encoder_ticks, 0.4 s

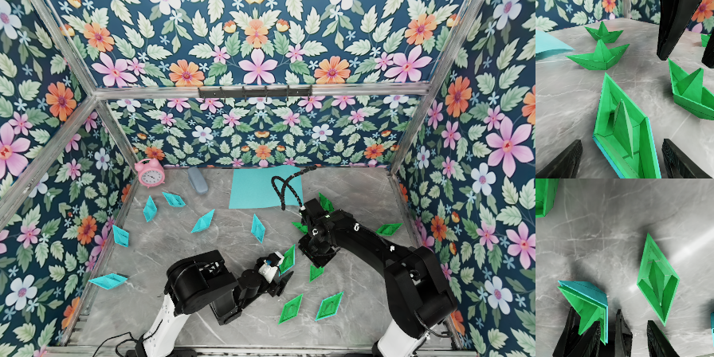R joints 29 99 68 -51 -7 76, 284 -125 82, 5 18 -98, -72 -67 -16, 40. L joints -54 126 31 77 -8 -3, 280 -39 22, 66 -68 -31, -71 -70 0, 73. Camera -85 -24 910, 65 4 -76, 2 -100 -3
2381,3170,2820,1468,1966,2909,40,1433,3485,2402,2928,1961,2014,73

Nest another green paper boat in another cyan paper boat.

2320,3097,2720,1509,1943,2865,41,1433,3483,2403,2944,1960,2015,74
